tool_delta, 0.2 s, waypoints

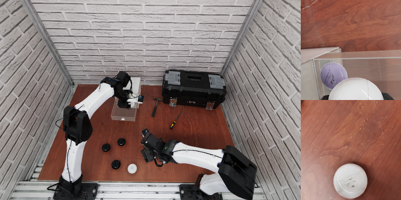R 14 812 311, -27 87 41, 84 0 55, 72. L -117 747 573, 27 94 22, -13 27 -95, 50. Camera 884, 1 78 63, 100 -1 0

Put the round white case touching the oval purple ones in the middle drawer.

R499500508500500500501 L497499505502500500489
